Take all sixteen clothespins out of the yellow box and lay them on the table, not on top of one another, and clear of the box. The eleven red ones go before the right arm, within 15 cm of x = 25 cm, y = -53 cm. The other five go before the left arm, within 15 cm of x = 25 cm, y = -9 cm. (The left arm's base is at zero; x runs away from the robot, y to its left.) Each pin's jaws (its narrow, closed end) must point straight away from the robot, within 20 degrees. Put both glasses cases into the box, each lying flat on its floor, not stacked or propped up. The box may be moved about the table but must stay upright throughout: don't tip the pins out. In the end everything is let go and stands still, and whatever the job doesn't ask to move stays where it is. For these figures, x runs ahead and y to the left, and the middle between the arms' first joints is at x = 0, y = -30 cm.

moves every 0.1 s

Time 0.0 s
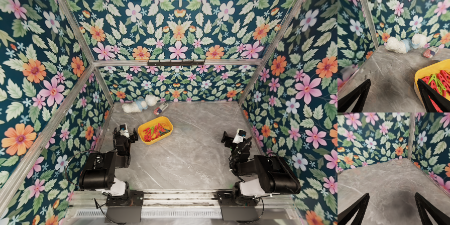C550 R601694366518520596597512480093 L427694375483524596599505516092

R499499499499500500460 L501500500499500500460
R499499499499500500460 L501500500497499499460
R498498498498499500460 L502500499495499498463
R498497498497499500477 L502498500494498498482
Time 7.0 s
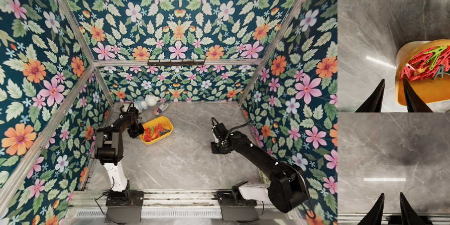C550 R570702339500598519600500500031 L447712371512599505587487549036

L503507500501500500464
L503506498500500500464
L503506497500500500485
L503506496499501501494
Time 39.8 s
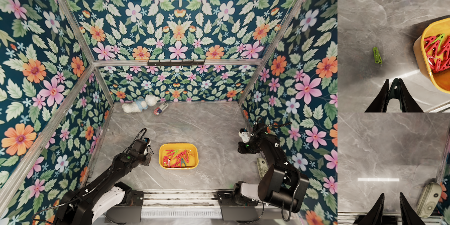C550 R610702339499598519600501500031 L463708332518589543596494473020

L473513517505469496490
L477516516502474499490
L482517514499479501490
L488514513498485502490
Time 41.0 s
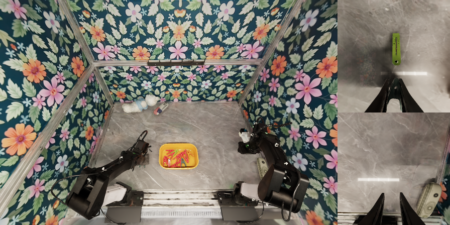C550 R610702339499598519600501500031 L455723333501595532600499501020

L499498512501498502490
L498496512503498501490
L498496512503498501514
L498497512503498501509
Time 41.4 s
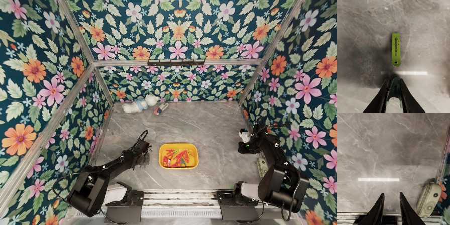C550 R610702339499598519600501500031 L455723333500595531600499501027

L498497511503498501505
L499496510502498501500
L499497507
L499498504
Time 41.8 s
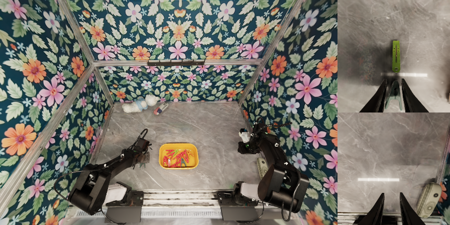C550 R610702339499598519600501500031 L455722336499594533600500502029

hold
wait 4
L500495499503500499500
L500489499506500497500
L501481500510501496500
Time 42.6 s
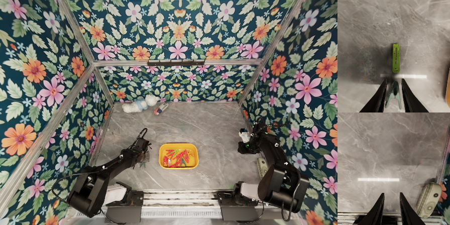C550 R610702339499598519600501500031 L456719338501593538600498503029

L502478497512502495500
L510479495507510499485
L518479495503518503485
L526480497500524506492
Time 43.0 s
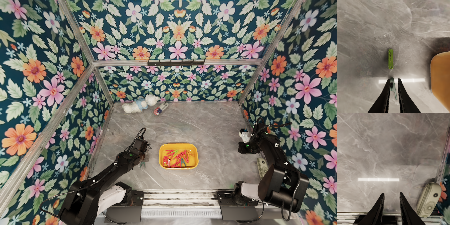C550 R610702339499598519600501500031 L458711338506588546600495495015

L530475501500528507500
L532476501500529508500
L532479499499530508500
L534486498499531508500
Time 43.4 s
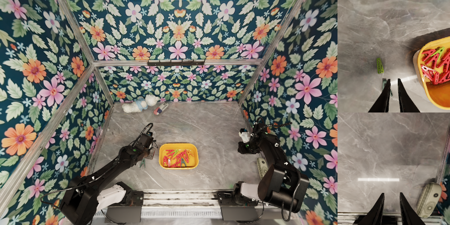C550 R610702339499598519600501500031 L468703341512588546595502470014

L536492498499531508500
L539497498500532508500
L542499499501532508500
L543499502503531506500
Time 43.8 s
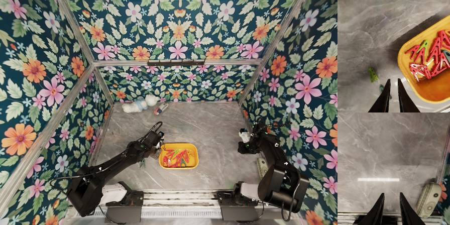C550 R610702339499598519600501500031 L478702341516590541584509447014

L544498504504531505500
L545498505505531504500
L545498505505531504500
L535498503504524502500
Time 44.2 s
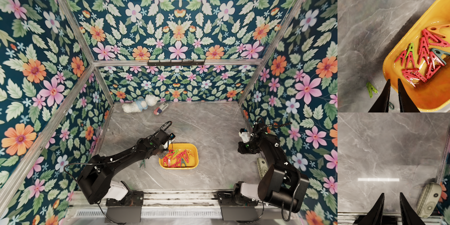C550 R610702339499598519600501500031 L490703343520590538563517425014

L524506501501517502500
L515512499498511502500
L513516498497509503500
L513515498497508502500
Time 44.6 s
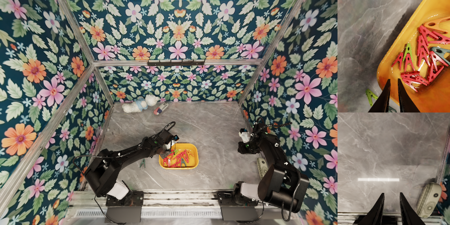C550 R610702339499598519600501500031 L493708343518592534556518419014

L513509498498507500500
L512506499498506500500
L511505498498506499500
L510506497498505500500
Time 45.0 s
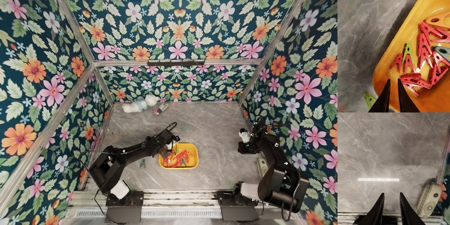C550 R610702339499598519600501500031 L494711344517593532554518418014

L509507496497505500500
L509508496497504500500
L509506497498504500500
L508503496499504499500
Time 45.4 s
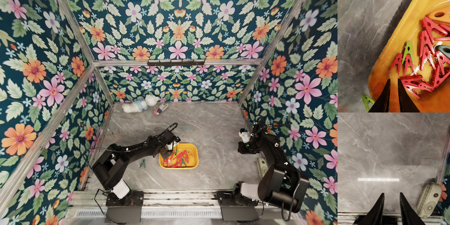C550 R610702339499598519600501500031 L494713344515594530554517417014

L508500496499504498500
L508499497500504498500
L508499497500504498500
L508499497500504498500
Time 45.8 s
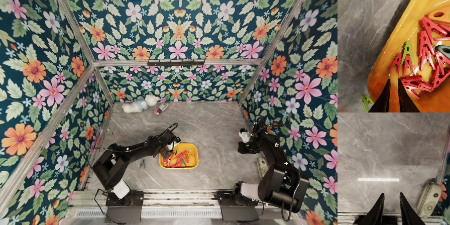C550 R610702339499598519600501500031 L494714344515594529553517417014

L507499497499504498500
L505499498499503499500
L503500499
hold
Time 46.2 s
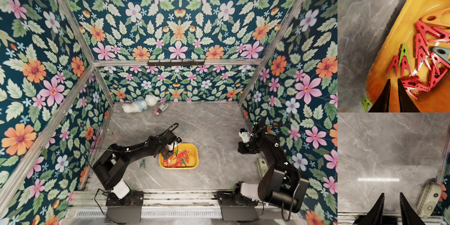C550 R610702339499598519600501500031 L496713343517594529551516415014

hold
hold
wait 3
L500506501499500501500
L500513502498501502500
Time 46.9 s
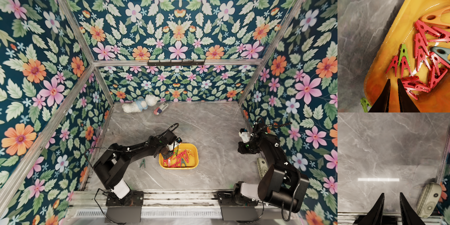C550 R610702339499598519600501500031 L496714343517595528550516415014

L500521502496501504500
L500525502495501505500
L500521503496500504500
L500516503497500503500
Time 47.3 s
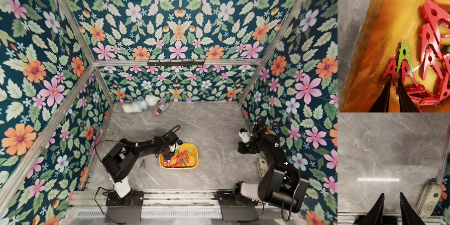C550 R610702339499598519600501500031 L496722343512597522548514414014

L499508502
L499503502
L498502501499499500486
L498502500499499500486
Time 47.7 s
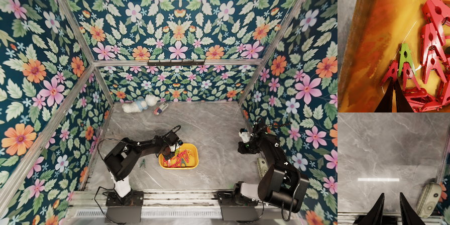C550 R610702339499598519600501500031 L497723343511597521548514413004

L498502501
L498502500
L498495500501500499500
L499488499503500497497
L499474500506500494497
L499461500509500491497
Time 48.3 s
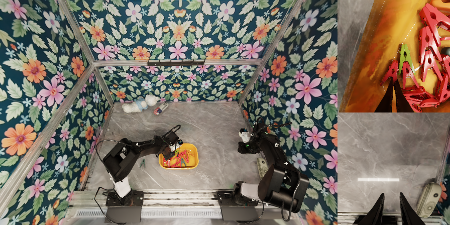C550 R610702339499598519600501500031 L497720344514596524548514414004

L499452500511500489497
L498451499512500489497
L496463497509500492497
L495473496507500494497
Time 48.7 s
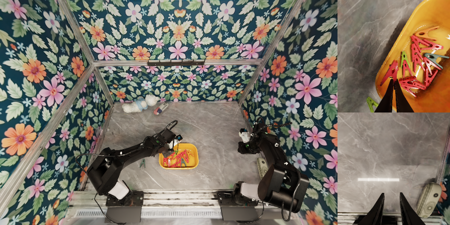C550 R610702339499598519600501500031 L498705345526590536550519416004

L494487496503500498497
L494496496
L494499496
L495499496
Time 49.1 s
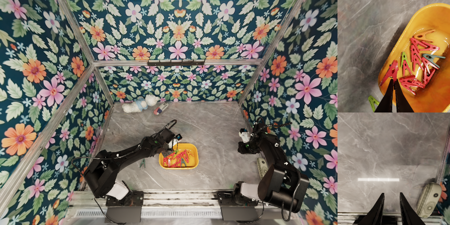C550 R610702339499598519600501500031 L498703345527589537550519416004

L495499496
L495499497
L496499497
L497499498
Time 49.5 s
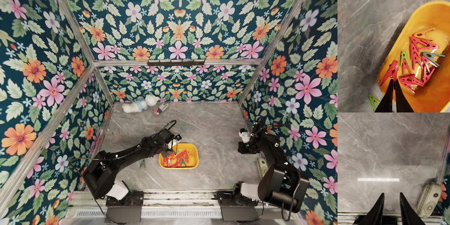C550 R610702339499598519600501500031 L497703344527589537550519416004

L498499500
hold
hold
hold
L506500498499495500497
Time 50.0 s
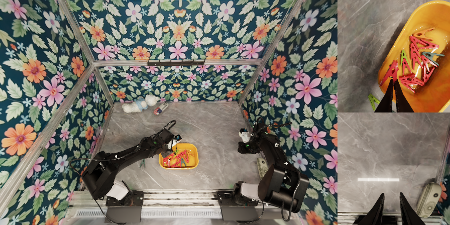C550 R610702339499598519600501500031 L497703344527589537550519416004

L513500495498492500497
L525500492496484499497
L536499490494479499497
L540498491493474498497
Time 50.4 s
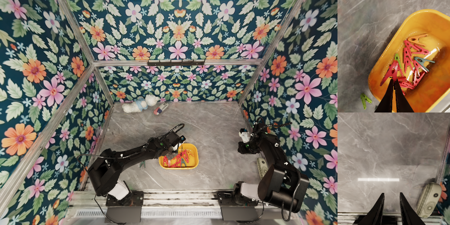C550 R610702339499598519600501500031 L505703340523591535558516420004

L536499491493472498497
L531501491493471498497
L529502490493471499497
L528502490493472499497
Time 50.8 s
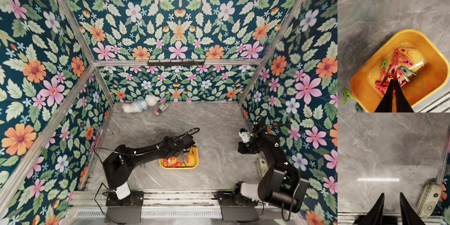C550 R610702339499598519600501500031 L516702336518592534573510433004

L527502490494473499497
L526503489494474499497
L525504489494475499497
L525504489494476499497
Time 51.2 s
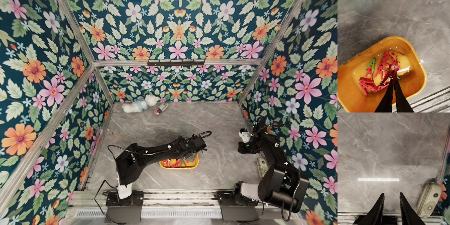C550 R610702339499598519600501500031 L526702333514594531586504450004

L524504489495476499497
L524504489495477499497
L523505489496478500497
L523506489496479500497
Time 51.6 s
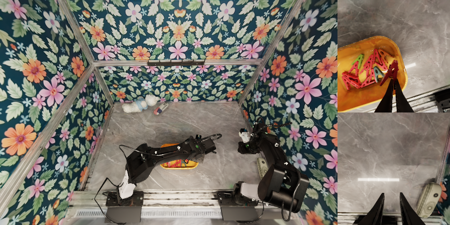C550 R610702339499598519600501500031 L537702329512595528595497469004

L521506489496479500497
L520507489496480500497
L519507489496480500497
L519507489496481500497
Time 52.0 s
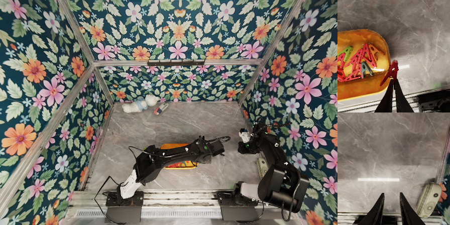C550 R610702339499598519600501500031 L546701327511596527599492486004

L519508489496482500497
L517509488496483500497
L516510488496483500497
L517516487496481500497
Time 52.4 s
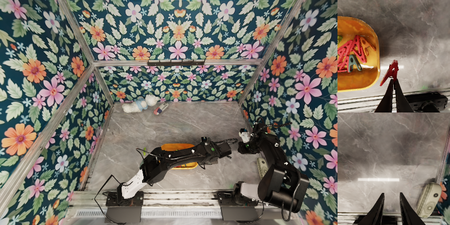C550 R610702339499598519600501500031 L553701324511596526599488501004

L519521486495479499497
L515534487495478498497
L510541488495478499497
L505535492496482500497
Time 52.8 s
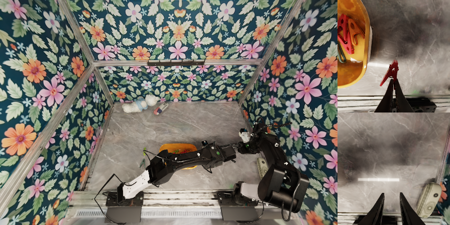C550 R610702339499598519600501500031 L558707322511596525597484520004

L503535494497488502497
L501534495498492503497
L500533495498494504497
L499532495498496505497
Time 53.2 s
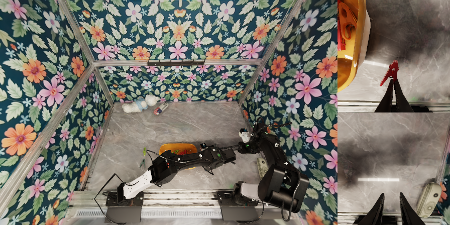C550 R610702339499598519600501500031 L559713322509597524595484528004

L498530495498497506497
L498526494498498505497
L499522495499498504497
L500520495499498504497
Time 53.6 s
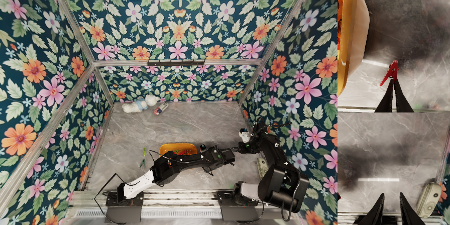C550 R610702339499598519600501500031 L559718322507597523595487529004

L499521495499499504497
L499522495499499505497
L499518495499499504497
L499514495499499504497
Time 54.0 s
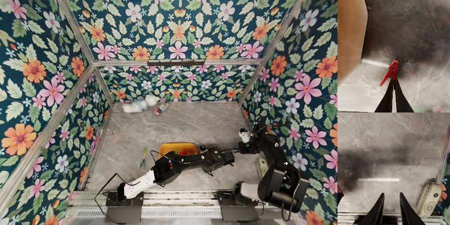C550 R610702339499598519600501500031 L559721321505597523595488530004

L499512495499499503514
L500511496500499503511
L499511495499499503507
L499511495499499503500
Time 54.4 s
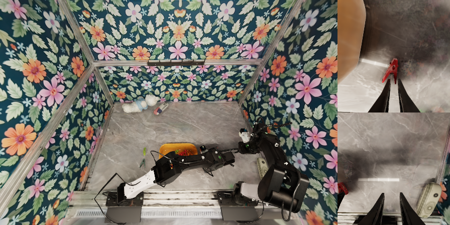C550 R610702339499598519600501500031 L559721321505597523595488530014

L498510496499499503500
L497506497
L498502499
hold
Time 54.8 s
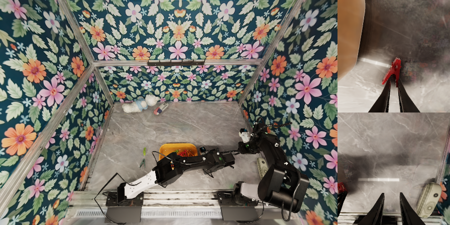C550 R610702339499598519600501500031 L559724320502597522595491530014

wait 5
L499493500501500499500
L500484500501500497500
L498463501502504497500
L496443501503507496500
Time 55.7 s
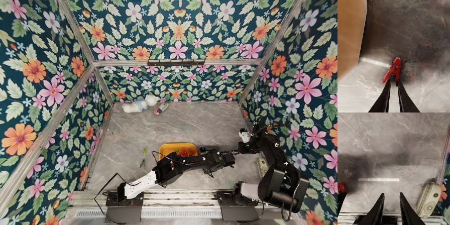C550 R610702339499598519600501500031 L558723320502598522595491531014

L494426502504512497500
L495416504505517496500
L490426506505521498500
L481444507505523501500
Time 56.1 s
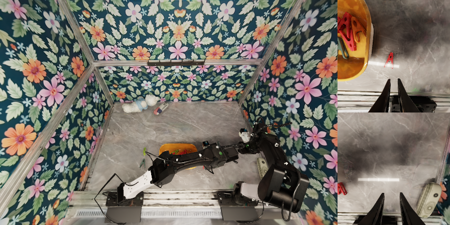C550 R610702339499598519600501500031 L558703320508597524598488516014

L477465508505521503500
L476478508505518503500
L479486511505515502500
L483486513505514499500
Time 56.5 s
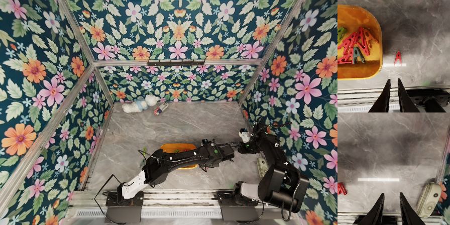C550 R610702339499598519600501500031 L551700320506597523600494500014

L485485514506514497500
L485483514506514496500
L486483514506514495500
L486483515506515495500
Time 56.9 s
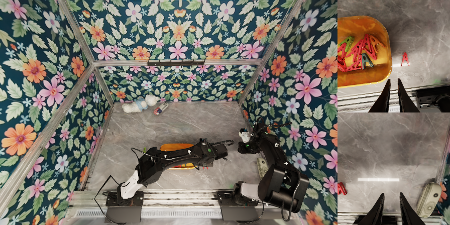C550 R610702339499598519600501500031 L544700322507597524599496486014

L485485515507515495500
L484486514507516495500
L483486514507517495500
L483486514507518495500
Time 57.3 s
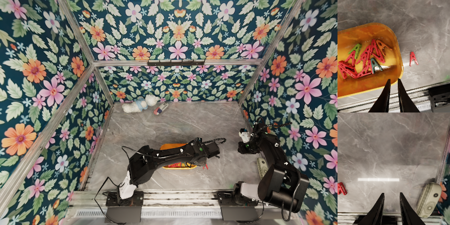C550 R610702339499598519600501500031 L536701324509596525596498472014

L482487515507519494500
L481488514507519494500
L481488514507520494500
L481487514507521494500
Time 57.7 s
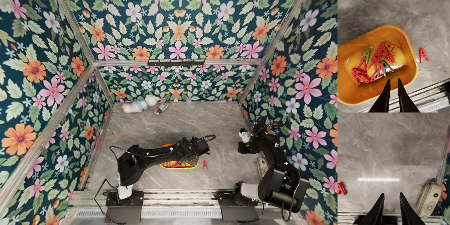C550 R610702339499598519600501500031 L527701327513596526590500457014

L480488514507523494500
L478489514507524494500
L477490514508526493500
L476490515509527493500
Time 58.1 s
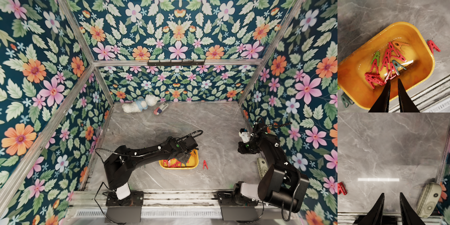C550 R610702339499598519600501500031 L516701330519595525580500440014

L474495515508528493500
L475498515508529493500
L486498511507523494500
L498504506504518495500
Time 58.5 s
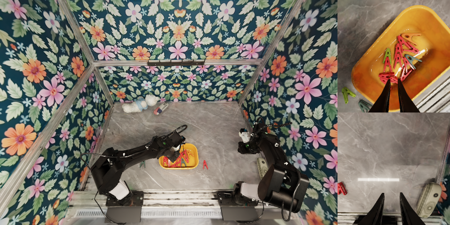C550 R610702339499598519600501500031 L505704334524594523567501426014

L507508504503512496500
L507514503501508497500
L505518502500506499500
L504516502500504499500
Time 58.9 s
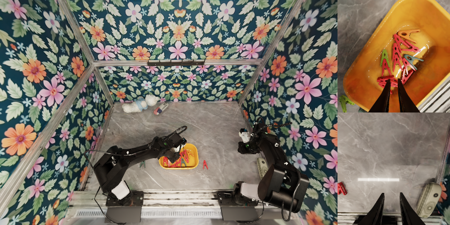C550 R610702339499598519600501500031 L506709333524595520561501421014

L504508503501503498500
L503506504501503498500
L503506503501502498500
L503507503
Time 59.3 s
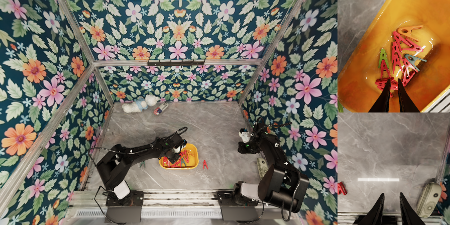C550 R610702339499598519600501500031 L506711333523596518560501420014

L503507503500502498500
L503507503500502499500
L502506503
L503502504
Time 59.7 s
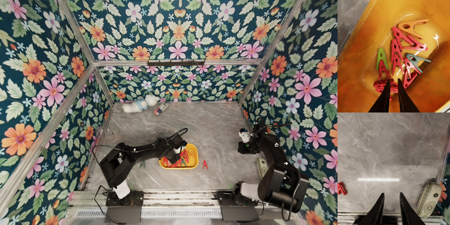C550 R610702339499598519600501500031 L506715333520597516560501420014

L504498505502501496500
L504497505502501496500
L504496505502501496500
L504497504502501496500
L504497505502501496500
L503497504502501497500
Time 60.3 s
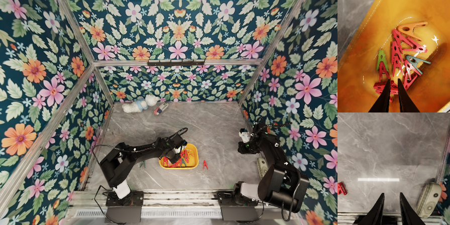C550 R610702339499598519600501500031 L507715334522596517560501420014

L501498502
hold
hold
L500497500
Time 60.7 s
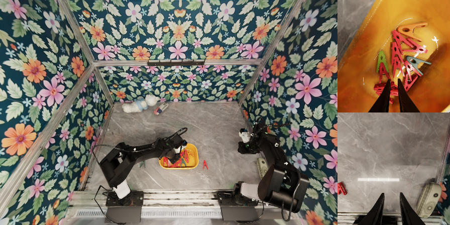C550 R610702339499598519600501500031 L507715334523596517559500419014

L500497500
L500497500
L500497500
hold
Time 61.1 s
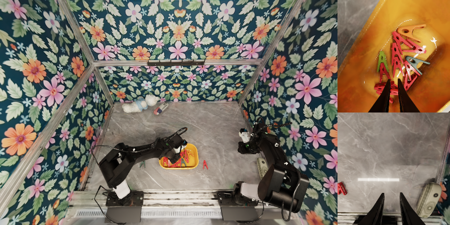C550 R610702339499598519600501500031 L507714334523596518559500419014

hold
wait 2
L501506500499504502500
L502512500498508503500
L502521500496508505500
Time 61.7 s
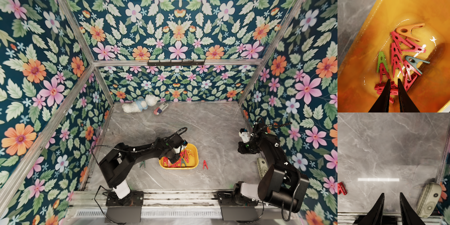C550 R610702339499598519600501500031 L507715334523596517556501417014

L502528500495507507500
L503526501495505506500
L505519503496503504500
L506510504
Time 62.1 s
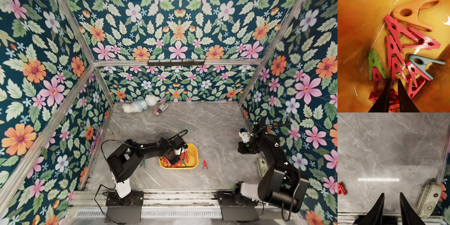C550 R610702339499598519600501500031 L506723333517598511552500415014

L506505504
L505503503500501500486
L505503503500501500486
L504503503
